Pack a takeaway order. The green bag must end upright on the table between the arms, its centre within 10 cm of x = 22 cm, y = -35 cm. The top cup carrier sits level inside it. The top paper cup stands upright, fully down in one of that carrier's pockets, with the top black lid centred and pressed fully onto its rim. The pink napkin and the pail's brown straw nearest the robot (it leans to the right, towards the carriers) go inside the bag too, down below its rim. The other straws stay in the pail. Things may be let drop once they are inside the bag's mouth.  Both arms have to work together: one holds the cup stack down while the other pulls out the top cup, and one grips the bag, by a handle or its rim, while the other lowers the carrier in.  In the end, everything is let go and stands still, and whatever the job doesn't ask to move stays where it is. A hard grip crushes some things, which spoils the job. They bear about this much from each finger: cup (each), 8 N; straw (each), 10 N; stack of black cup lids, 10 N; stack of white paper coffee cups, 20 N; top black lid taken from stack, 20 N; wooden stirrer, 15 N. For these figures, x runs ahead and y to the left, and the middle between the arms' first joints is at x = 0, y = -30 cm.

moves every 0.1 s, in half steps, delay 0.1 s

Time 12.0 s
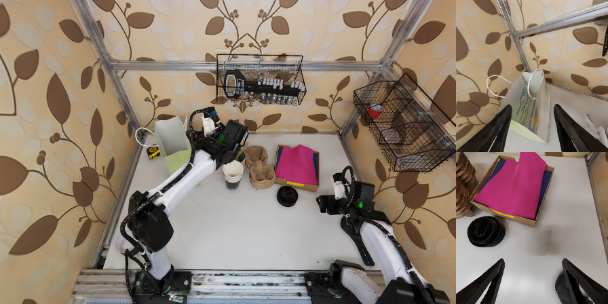C551 R600698351495576565600500507085 L470638389436525573577529557061

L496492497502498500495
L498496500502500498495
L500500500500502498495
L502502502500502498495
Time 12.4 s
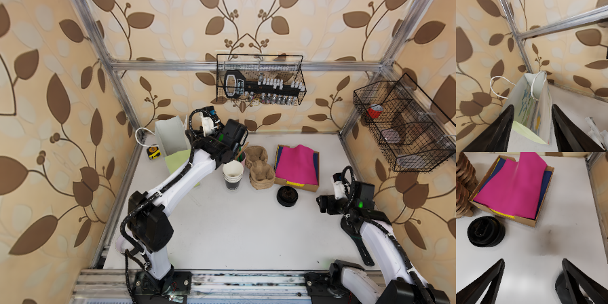C551 R600698351495576565600500507085 L470637388435523572576529558054

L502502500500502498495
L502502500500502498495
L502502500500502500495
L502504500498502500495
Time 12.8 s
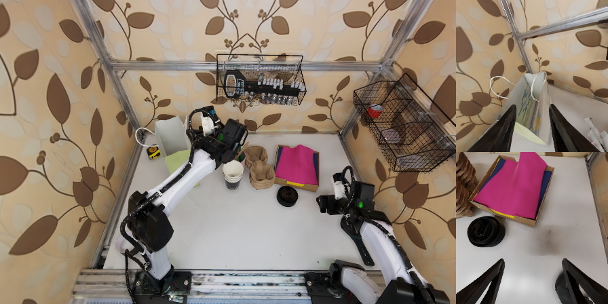C551 R600698351495576565600500507085 L470637389435523572576529559047

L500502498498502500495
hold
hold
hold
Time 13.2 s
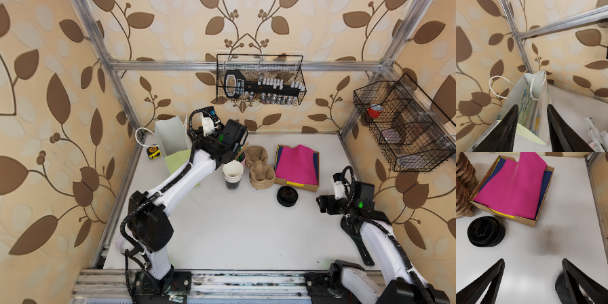C551 R600698351495576565600500507085 L470637389435523572576529559041

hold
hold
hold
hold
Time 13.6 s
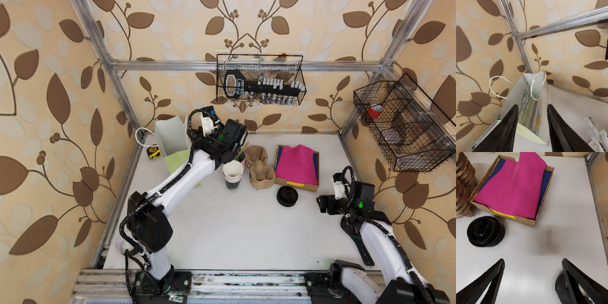C551 R600698351495576565600500507085 L470637389436524573576528558041

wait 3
R479492506502494500500 L512514488498508498506
R455486512502488500500 L523526474499518494506
R408472524502476500500 L547544452500536486515
R374456535502468502500 L570550437507550475512
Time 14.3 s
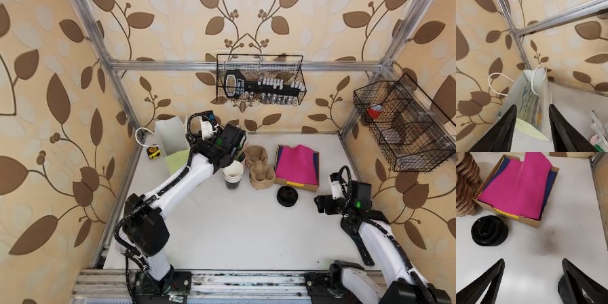C551 R595698351492576564599499512085 L469642385438526574578531554049

R358444544502466502500 L588552430510560467519
R358442544500468502500 L593552433511562463513
R361450540498470502500 L594556441511564463517
R363454537498472500500 L593558447508564465511
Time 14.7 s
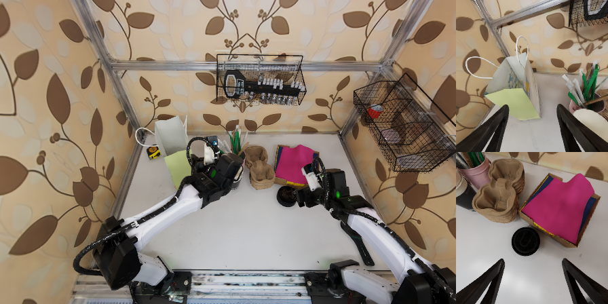C551 R571690357476575562593500536085 L478654371465533588593523528073

R363454537498470500500 L585558458508566467513
R363454537498470500500 L579554465508568469508
R363454537498468500500 L569552476507572471507
R362458534498468500500 L564546483508574475500
